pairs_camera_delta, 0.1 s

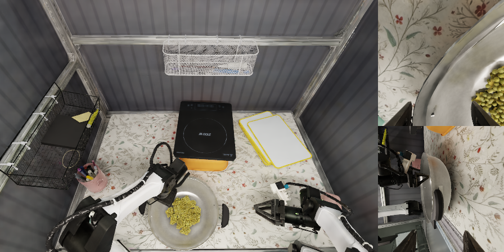R 261 314 723, -90 1 43, 35 60 72, 49. L -122 291 804, -22 50 84, 89 44 -4, 64. Camera 878, -1 -62 -78

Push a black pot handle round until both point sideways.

R: position x=+0 y=+0 z=+0 grip=+1 | L: position x=-11 y=+12 z=-17 rotation rx=-1.4 ry=-3.7 rz=-3.1 grip=-1
